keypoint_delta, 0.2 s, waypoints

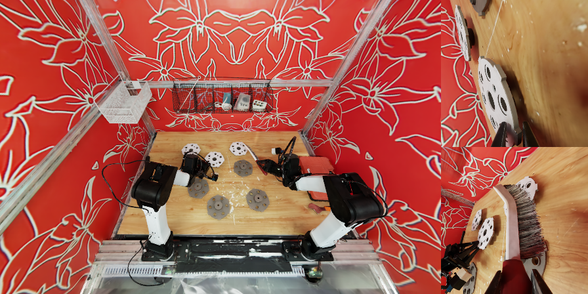R 224 698 466, -63 42 66, 66 74 16, 30. L -80 762 492, 47 58 67, -34 82 -47, 13. Camera 791, -1 76 64, 100 1 0

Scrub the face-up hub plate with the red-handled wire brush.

R474479508498497491453457483 L500501500502498500499506496
